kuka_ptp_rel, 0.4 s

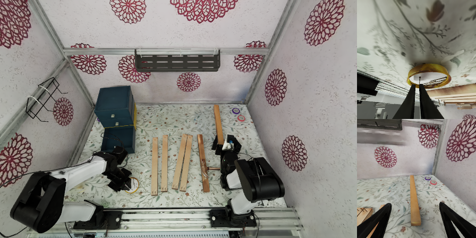R joints 5 92 8 79 16 1, 350 -316 143, 98 -18 -7, -18 -98 1, 94. L joints -20 79 35 -51 19 -78, 138 193 33, -19 -28 -94, 85 -52 -2, 7. Camera -111 -55 872, 64 -1 -77, -1 -100 0

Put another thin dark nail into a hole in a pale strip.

L: PTP_REL {A1 0.01, A2 0.28, A3 -0.32, A4 0.62, A5 0.00, A6 0.01}
L: GRIP(6.0)
